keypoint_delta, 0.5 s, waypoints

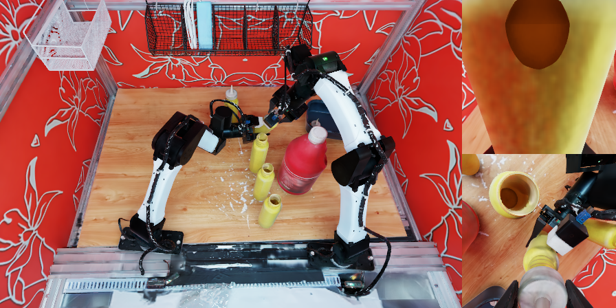R 156 637 530, -34 93 14, -70 -35 62, 42. L 142 779 586, 98 10 18, 13 38 -92, 49. Camera 871, 1 86 51, 100 -1 0

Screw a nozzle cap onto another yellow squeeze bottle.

R496522509501499507506503500 L500500500499499505500502496
